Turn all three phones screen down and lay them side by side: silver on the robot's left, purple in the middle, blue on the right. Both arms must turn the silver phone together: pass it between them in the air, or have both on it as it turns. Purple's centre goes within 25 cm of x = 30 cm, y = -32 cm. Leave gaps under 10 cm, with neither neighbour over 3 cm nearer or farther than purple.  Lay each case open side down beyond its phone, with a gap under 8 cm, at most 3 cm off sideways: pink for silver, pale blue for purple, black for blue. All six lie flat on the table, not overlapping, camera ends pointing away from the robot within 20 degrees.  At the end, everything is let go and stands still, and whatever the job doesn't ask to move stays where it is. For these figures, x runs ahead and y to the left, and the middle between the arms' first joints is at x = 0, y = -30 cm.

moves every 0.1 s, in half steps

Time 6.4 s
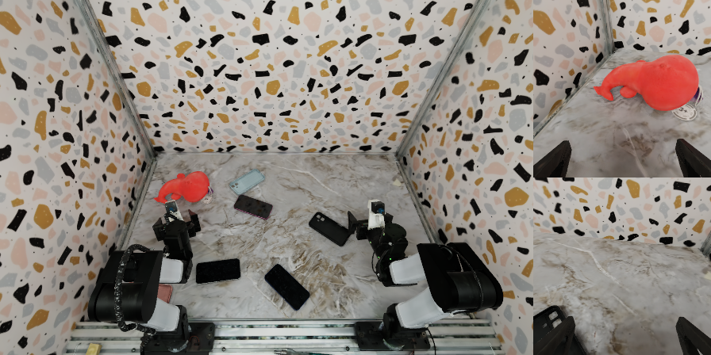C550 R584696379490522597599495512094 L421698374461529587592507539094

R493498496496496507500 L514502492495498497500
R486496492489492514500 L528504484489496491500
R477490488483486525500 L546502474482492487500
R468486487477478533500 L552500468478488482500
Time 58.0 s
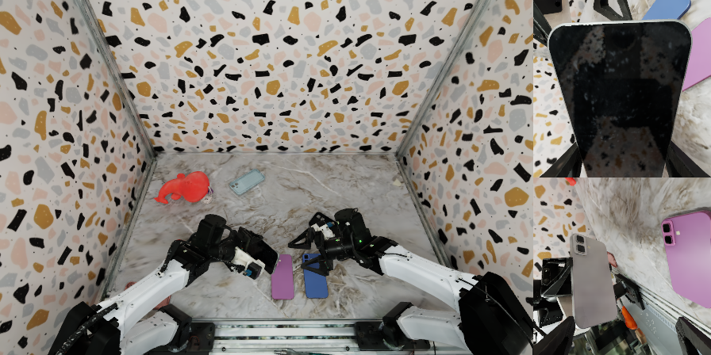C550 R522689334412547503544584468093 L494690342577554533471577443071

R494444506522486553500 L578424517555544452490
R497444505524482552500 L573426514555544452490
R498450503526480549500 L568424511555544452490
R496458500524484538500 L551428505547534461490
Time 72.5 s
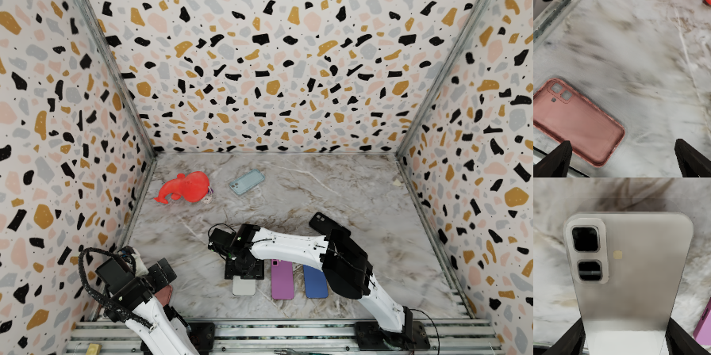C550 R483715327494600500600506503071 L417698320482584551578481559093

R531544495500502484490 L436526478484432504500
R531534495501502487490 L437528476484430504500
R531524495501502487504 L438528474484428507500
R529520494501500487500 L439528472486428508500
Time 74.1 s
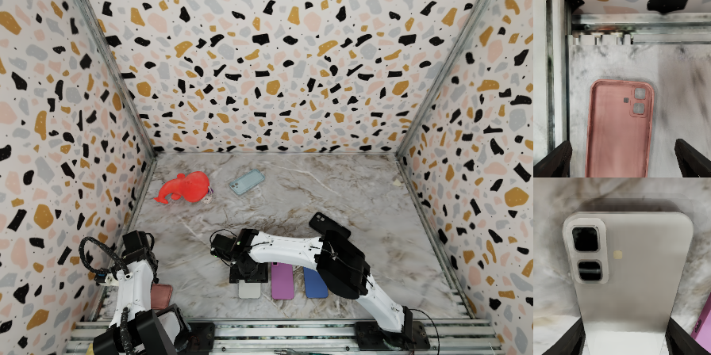C550 R487720327502600500600498502071 L402711315456590498496501600093

R497510501 L476484485499486518500
R497512501501500503504 L479486485498490515500
R496510502 L481486486496490514500
R495506501 L482488487497492512500
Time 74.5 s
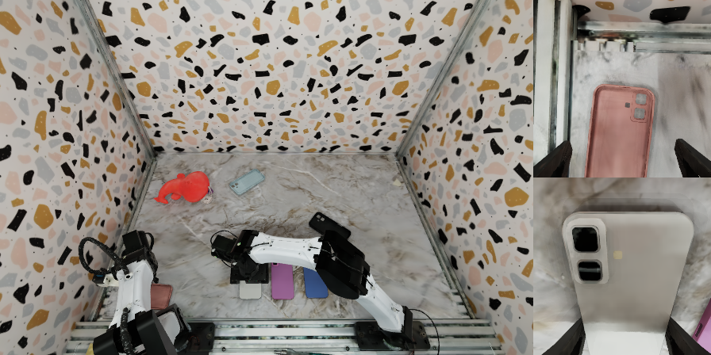C550 R488721327502600501600498502071 L401710315453588497493500600093

R493502503501500503490 L486490489497494510500
R495502501 L491494492498496508500
R495502501499500502504 L496496495
R495502501
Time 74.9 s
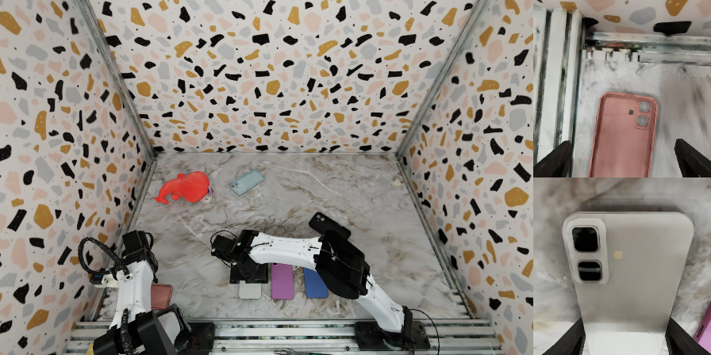C550 R488721327502600501600498502071 L399709314450586495491501600093

R495502501499500502490
R495502501
R496502500499500502504 L503504499
R496502500 L503504499
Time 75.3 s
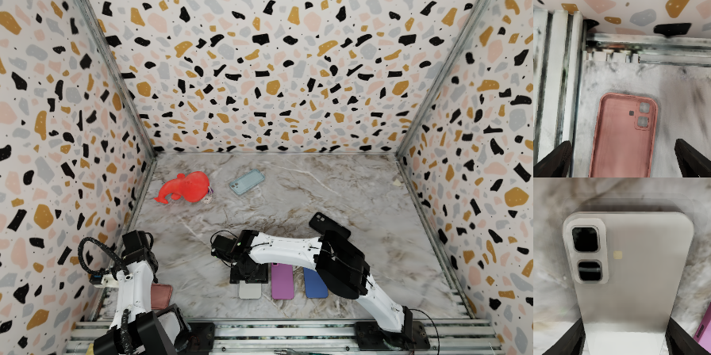C550 R488722327502600501600498502071 L399709314449586495490501600093

R496502500 L503502499
R496502500499500502490 L503502499
L503502499
R496502500499500502504 L503502499
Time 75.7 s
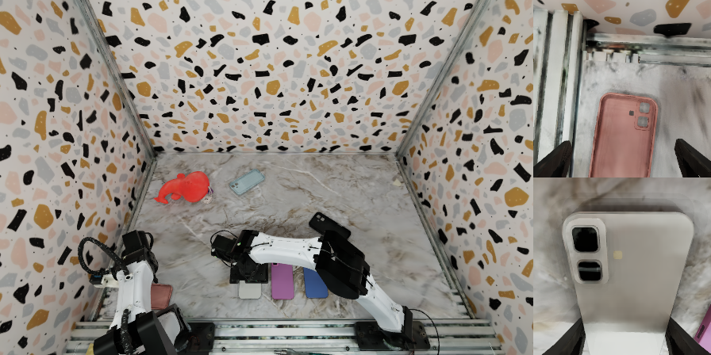C550 R487722327502600501600498502071 L399709314449586495490501600093

hold
L503502499
R497500501499500502490 L503504499
hold
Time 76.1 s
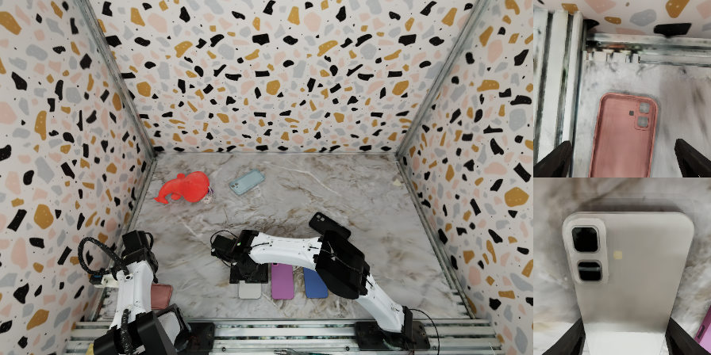C550 R487722327501600501600499502071 L399709314449586495490501600093

R497500501500500500504
hold
hold
R503500499500500500490
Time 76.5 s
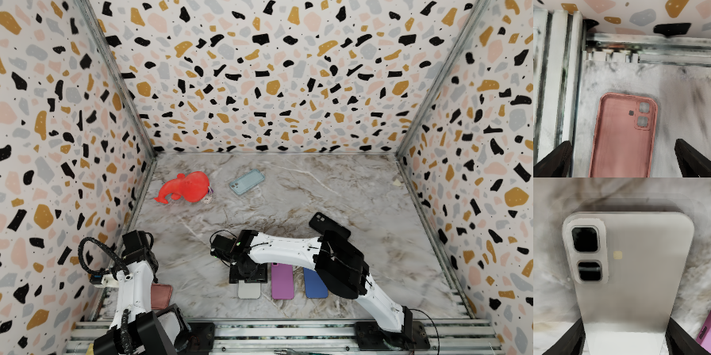C550 R487722327501600501600499502071 L399709314449586495490501600093

hold
R503502499500500500504
hold
R504502498 L507506500499504497500
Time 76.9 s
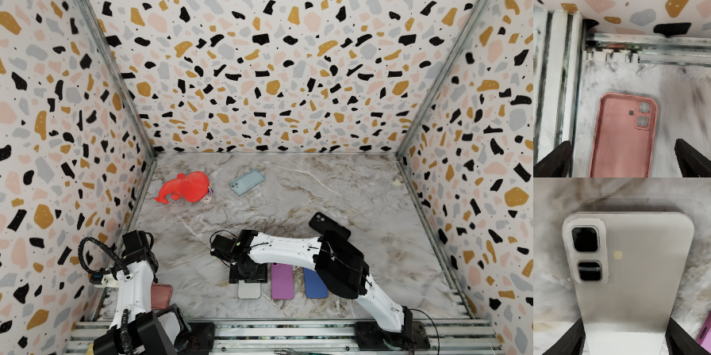C550 R487722327501600501600499502071 L399709314449586495491501600093

R504500498498500499490 L513508498499508497500
R505502499 L513508498499508497500
R504502498498500499504 L514512497499510497500
R504502498 L514512497498510499500
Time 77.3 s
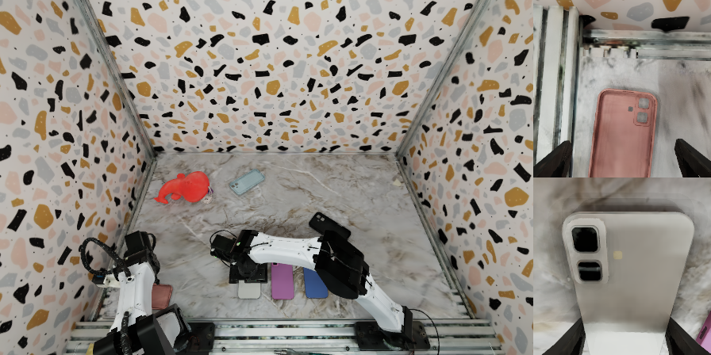C550 R487722327501600501600499502071 L400710314450586496493501600093

R504502498 L511512497498510499500
R504502498500500500490 L510512499500510500500
R502500497 L507514500500510500500
R504502498498500499504 L506512501500510500500
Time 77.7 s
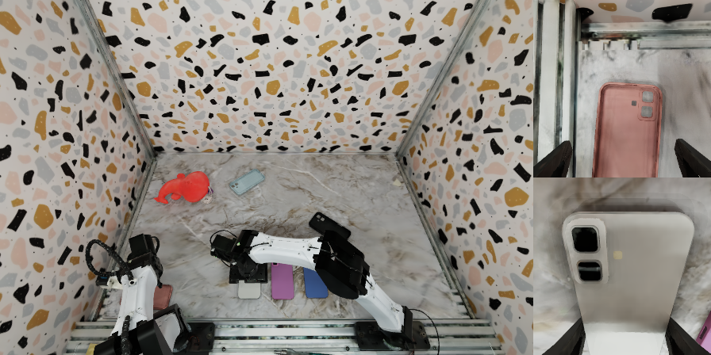C550 R487722327501600501600499502071 L402711313450587497497502600093

R504502498 L504512505503510499500
R504502498 L503512507503512499500
R502502497500500500490 L503512507504510500500
L500514507503512499500
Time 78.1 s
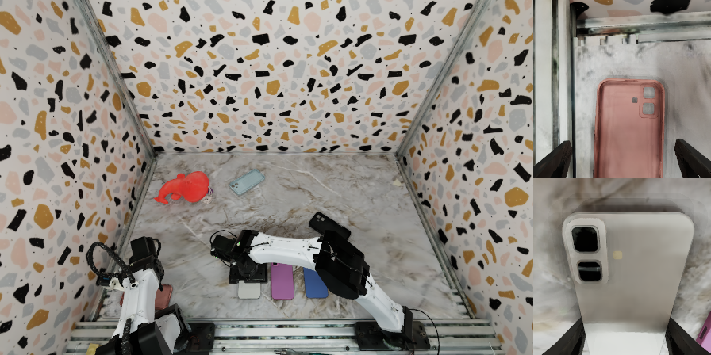C550 R487722327501600501600499502071 L403713313450587498501502600093

R503502499500500500504 L500516507502512501500
R504502500 L500514507503512502500
R505502499499500497490 L498514508503508502500
R504500498 L497514510504506500500
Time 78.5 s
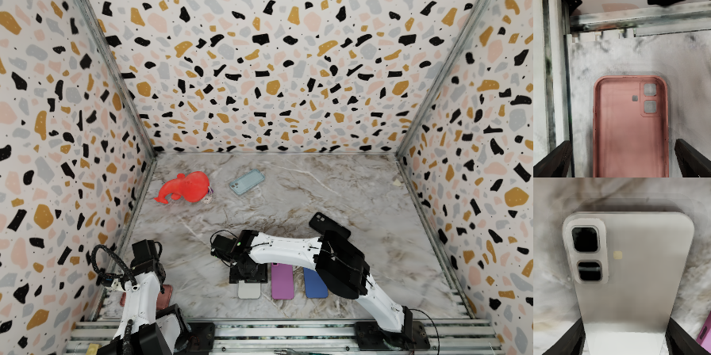C550 R487722327501600501600499502071 L403716313450587500505503600093

R504502498499500497504 L497514510
L498516508
L498518508
R502502501500500500490 L497518505
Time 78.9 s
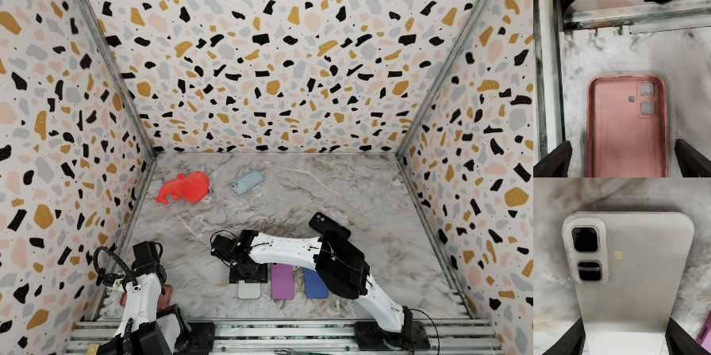C550 R487722327501600501600499502071 L403718313450587502506502600093

L497518505
R502502501500500500504 L496518507
L496516507
L496518507
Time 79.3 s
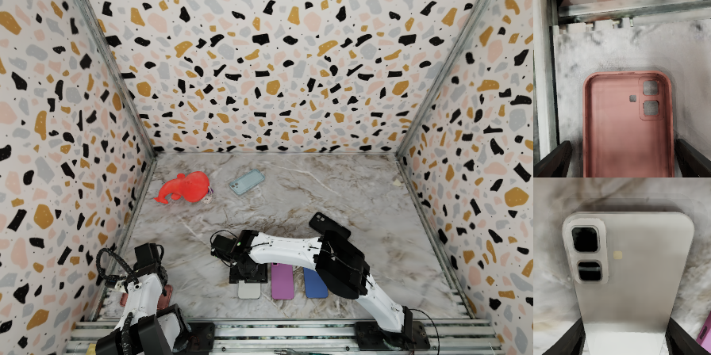C550 R487722327501600501600499502071 L403720313450587502507502600093

R504502498499500497490 L496518507
R504502498 L496516507
R503502499499500497504 L500500500500500500500
L500500500
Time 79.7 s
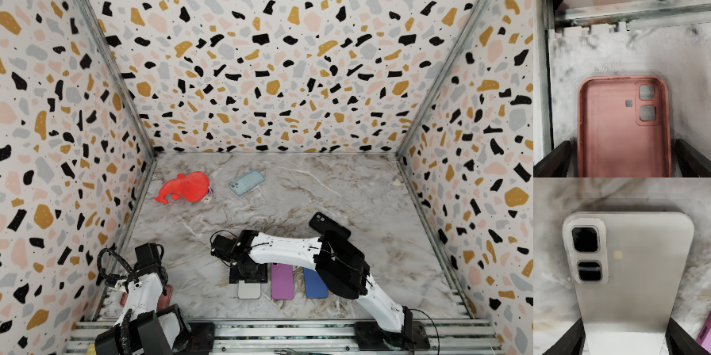C550 R487722327501600501600499502071 L402721314449586503507501600093

hold
R502500501500500500490
R502498501500500500524 L501500498500500500474
R502494501500500500524 L501500498500500500474
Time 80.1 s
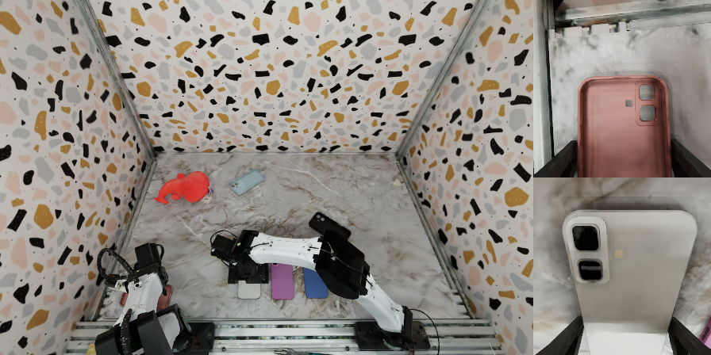C550 R486722327499600501600501502085 L402721314449586503507501600078

R502492501501500498516 L501502498500500500487
R510494499 L501502498498500499493
R506478501503500499500 L501502498498500499493
R502462504504500505500 L501500498500500500493
R497424505508500514500 L501480498
R493386507511502523500 L501460498
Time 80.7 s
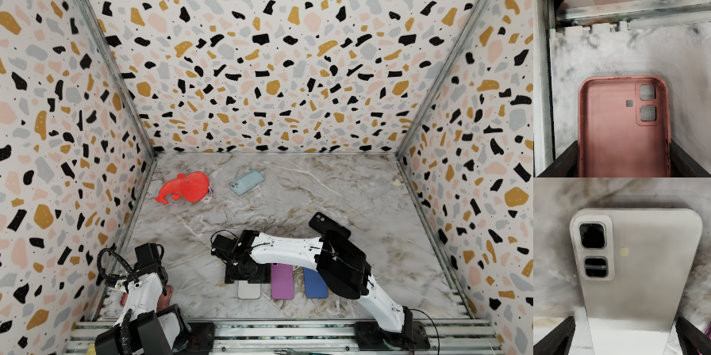C550 R486720326497600501600503502093 L403720314450586502507502600074

R493382512512502526500 L501436498
R495390516511502528500 L497412505
R503424514508502521500 L496414502
R513444513504502524500 L515434502504504493490
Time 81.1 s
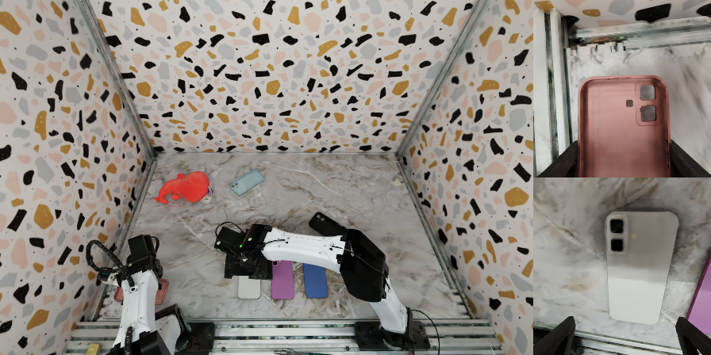C550 R486709326486599503599513502093 L402709315449586503507500600074

R516444519503502530500 L535452505507510488490
R517432527505502538500 L554458514517516480504
R508418533510500546500 L564456525526522476500
R503416534510500548500 L574456533531524472490
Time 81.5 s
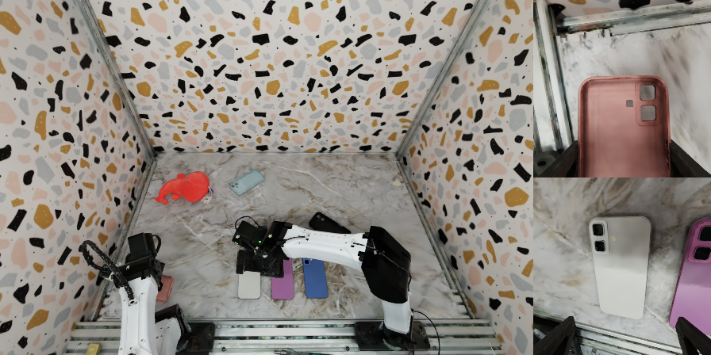C550 R493705329473596503596527499093 L411702317459590518516488598074

R504422533510500548500 L582458538532526470490
R495436527509498538500 L563468531525518478504
R496440526510498537500 L563470531523516477500
R498438527509498538500 L568466534526514476490
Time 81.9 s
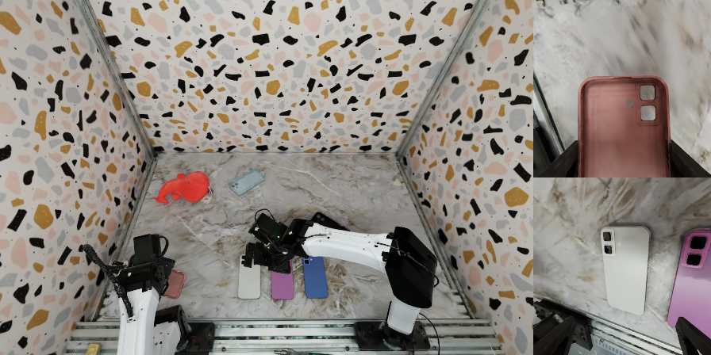C550 R495702331461592503592539499093 L421699320472592529525478594074

R502442524510498534500 L561462537529514480490
R503434530510500537500 L566460542531512479504
R501432529511498540500 L570460543531512479500
R505438526510498537500 L570460543529512480490
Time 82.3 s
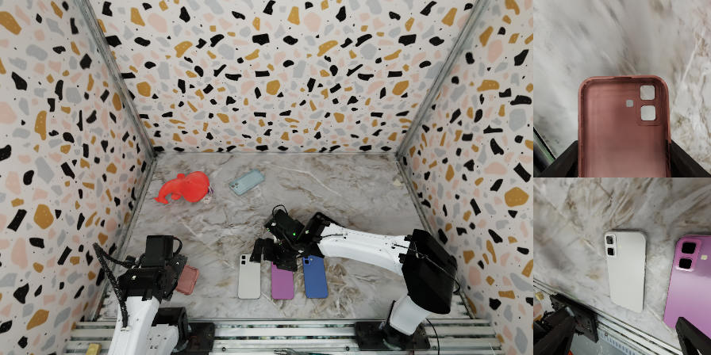C550 R500699333450587503587550497093 L432697324485590540532466588074

R507438527510498537500 L570456547532510478490
R504436528512498538500 L574452552536508475504
R503438525511496535500 L573452556536508475500
R504436528513496536500 L578450560539508475490
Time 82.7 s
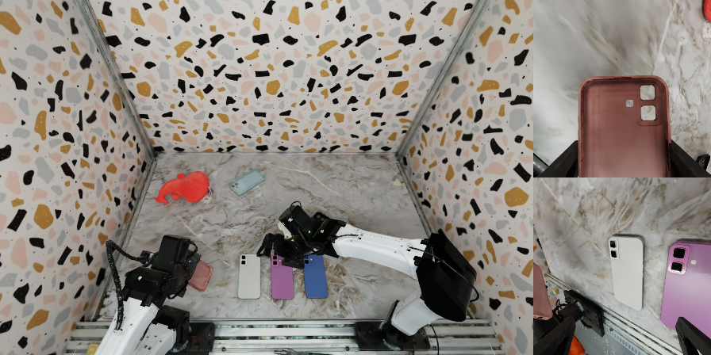C550 R504697336441580504580560495093 L443694327498587548537456582074

R506436529514496539500 L579448562540506473490
R508438526512498538500 L579450562537506474504
R509436527512498538500 L580452565537506474500
R507434527514496539500 L583456564537506474490
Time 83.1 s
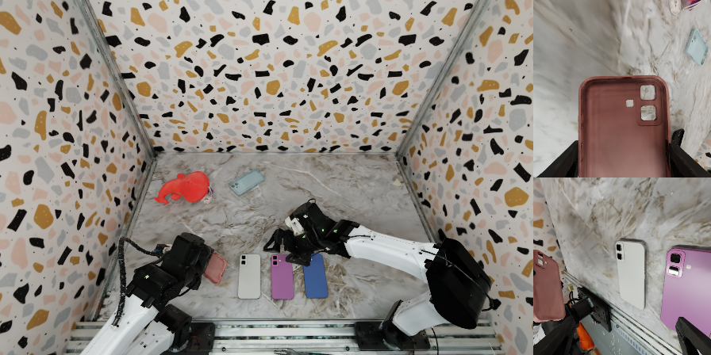C550 R508694339430571505571570493093 L457690333514580559538441571074

R507434527515496537500 L582458562537508474490
R508436526517496538500 L585460561537508474504
R508436526517496538500 L588456563538508472500
R509436524517496538500 L586454562537510471500
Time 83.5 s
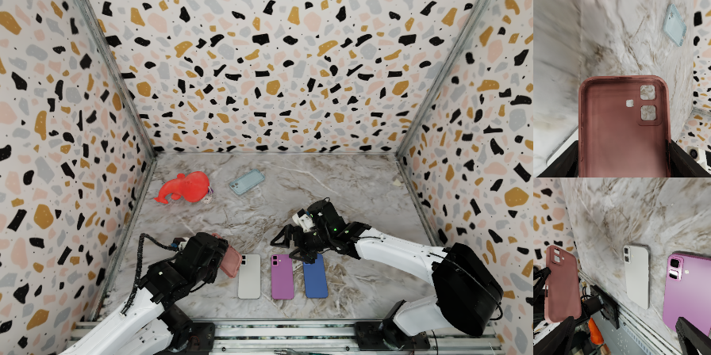C550 R512693341423563506563577492093 L467689338524573564537432563074

R508434526517496538500 L589450561539510467490
R510434525518496539500 L594446562542512465490
R509436524518496536500 L591444555540514466504
R510436522517496538500 L592440556542516465500
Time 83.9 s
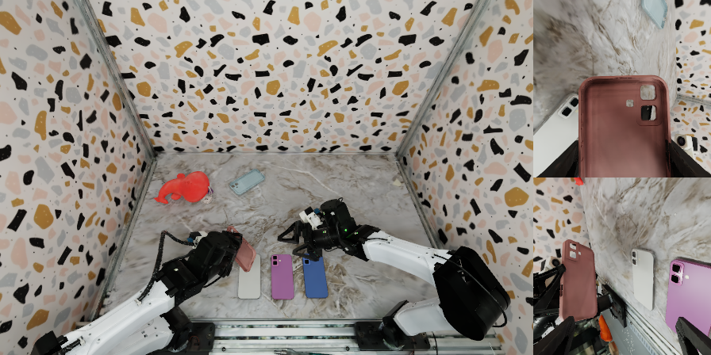C550 R516691344415553507552585492093 L478689343534564569534423554074

R510432522517496541500 L598432558545518462490
R509436520517496538500 L590434548541518464490
R510434522517496538500 L596428547545522462504
R511430523519496542500 L600424547549524457500
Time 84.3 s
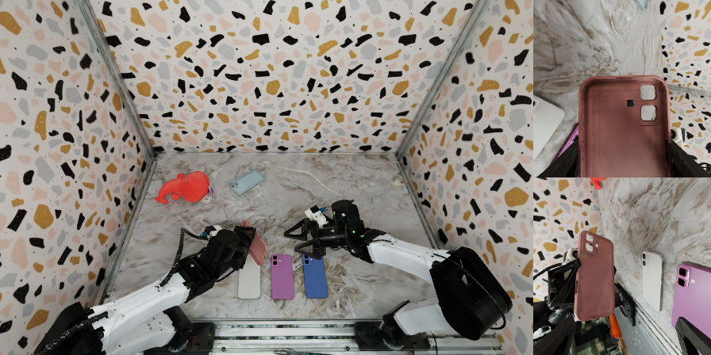C550 R519689346409540508540591492093 L489690349545554571531416544074

R509436520519498535500 L585420538545522462490
R508442517516498535500 L582416534546524460490
R506444518516496535500 L579408532549524457504
R507448519515498533500 L572416528546522460500
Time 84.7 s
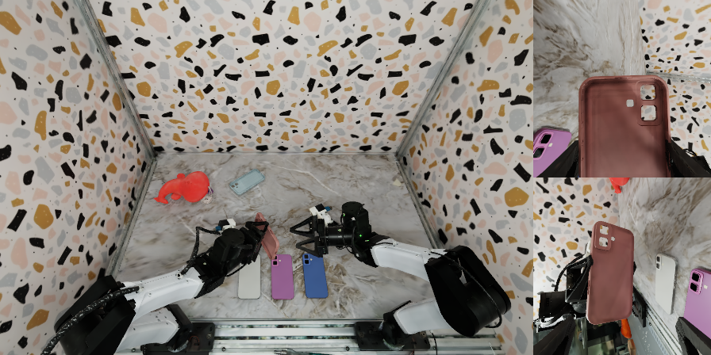C550 R521686348404527509527596492093 L499689354557541572525409533074

R507450519515498530500 L564420522545522462490
R506446518517498529500 L556410520545520462490
R506448518517498529500 L550410519543520463504
R505454515516500524500 L541416513541518467500
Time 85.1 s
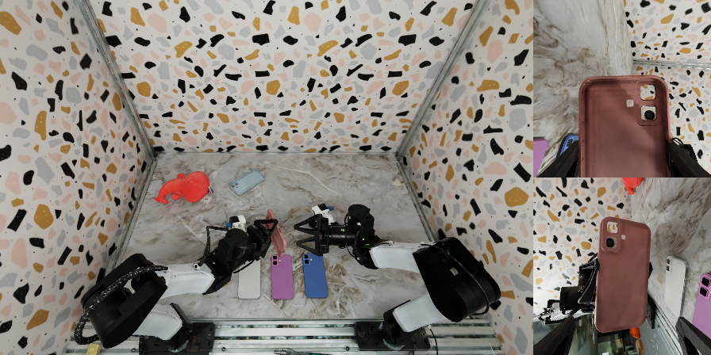C550 R523685349402517510516598492093 L507688356566529569518404523074

R503454511516500519500 L529418510537512471490
R503452511517500518500 L523422509536510472490
R504456512517500518500 L521424508534510474504
R506464513515502518500 L521432508533512473500
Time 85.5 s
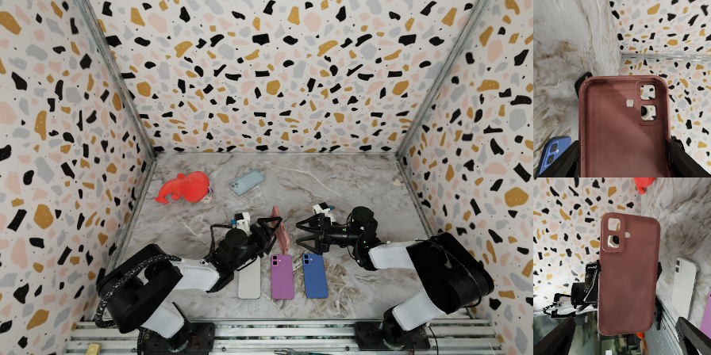C550 R523683349401510510509599493093 L510686358571520567512402516074

R506466513513502517500 L521434508533512473490
R504464512514502516500 L519430507532510475490
R504460512515502514500 L514426504531508477504
R503462511516502512500 L510422503530506478500
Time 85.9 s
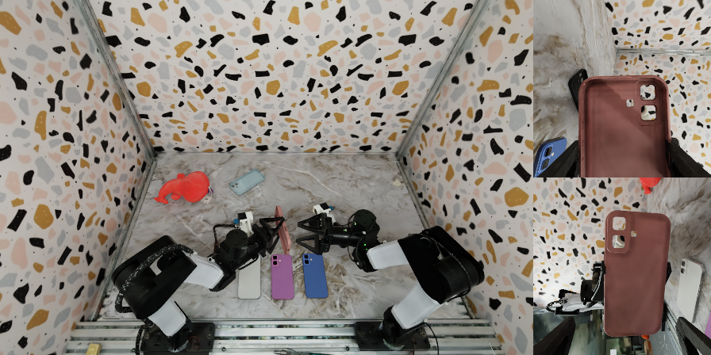C550 R524682350401505510504600493093 L512686358574514565509401512074

R503468511514502508500 L505426503526504481490
R503472511513502506500 L504436505524502484490
R503476511511502505500 L504440505523502486504
R501478510511502505500 L502440504523502486500
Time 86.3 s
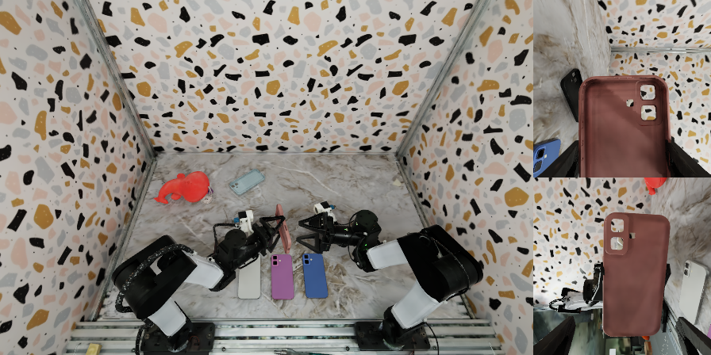C550 R524681350401503510503600495093 L512684358575511565507401509074

R499480509510502503500 L502444504520502486500
R499484506508502502500 L502452504517500487490
R499488506 L503462502513500489490
R499490506 L503470502510500492504
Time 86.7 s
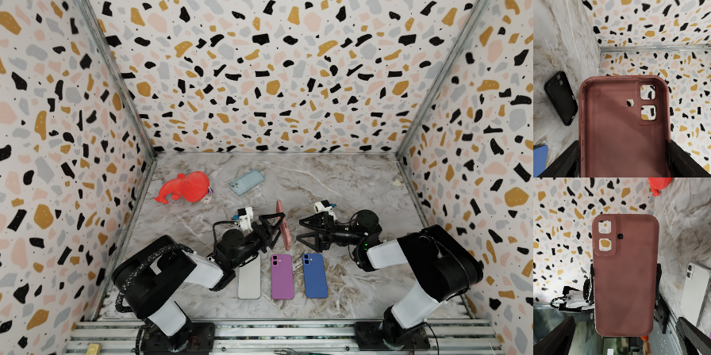C550 R524680351401502510502600498093 L513679359576503565503400502074

R500490504 L503482502505500496500
R501494503 L502492501501500498490
hold
L500502500499500502504
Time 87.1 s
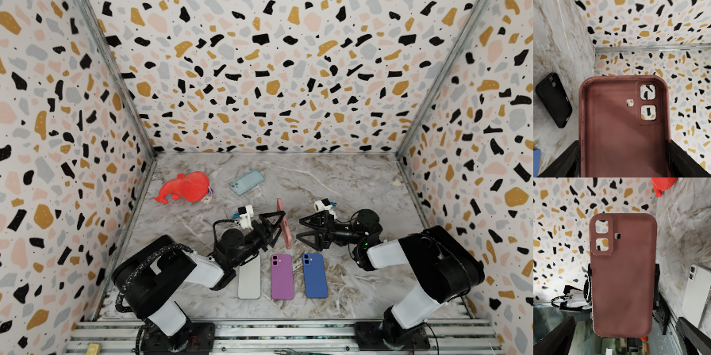C550 R524678351401501510501600499093 L513677359576501565501400500074

hold
L500502500500500500490
hold
R484498500 L500502500498500499504
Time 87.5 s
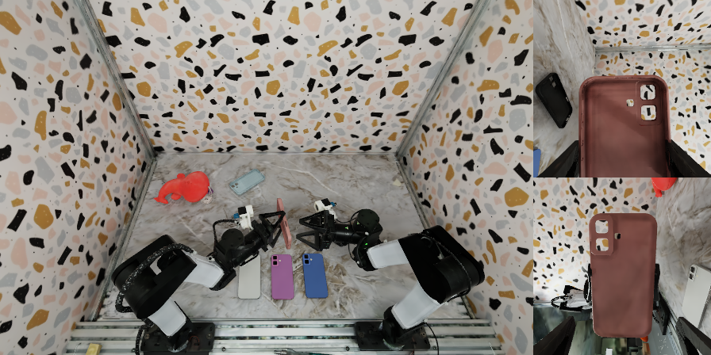C550 R524678351401501510501600499093 L513677359576501565501400500074

R471496498
R469494497499502497500 L500502500498500499490
R468498495
R474502496497504498500 L500502500498500499504
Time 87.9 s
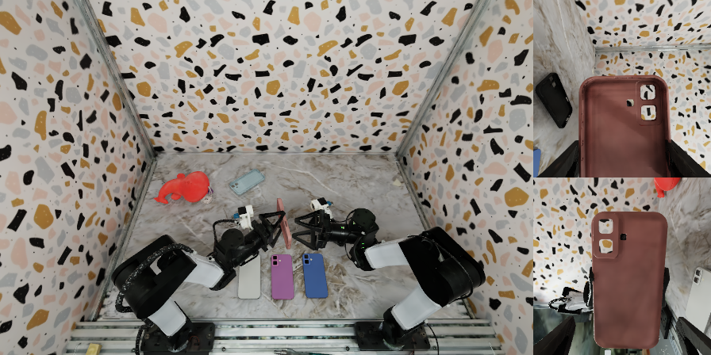C550 R520677351401501511501600500093 L513677359576501565501400500074

R475506499497506498500
R476508497497506498500 L500502500500500500490
R478506498497506498500
R478506498497506498500 L500502500500500500504
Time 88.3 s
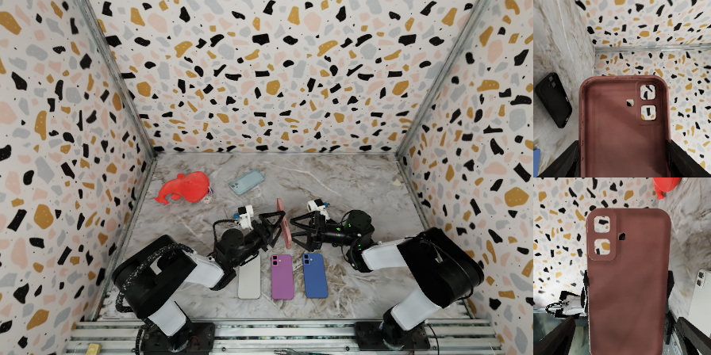C550 R517677350401502513502600499093 L513677359576501565501400500074

R479506496
R483504497 L500502500499500502490
R489502498
R493502500 L500502500499500502504
